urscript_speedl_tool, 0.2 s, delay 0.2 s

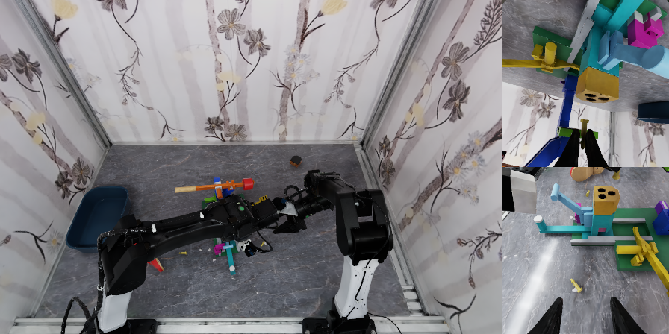R 75 813 428, -79 58 -18, -22 0 98, 44. L -82 758 422, -30 75 59, -80 14 -58, 4. Camera 903, 0 77 64, 100 0 0

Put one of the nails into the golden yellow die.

speedl(in_tool([0.000, 0.000, 0.000, 0.00, 0.00, 0.00]), a=5) # right
rq_move(133) # right
speedl(in_tool([0.003, 0.004, 0.006, -0.03, 0.00, 0.02]), a=5) # left
rq_move(255) # left
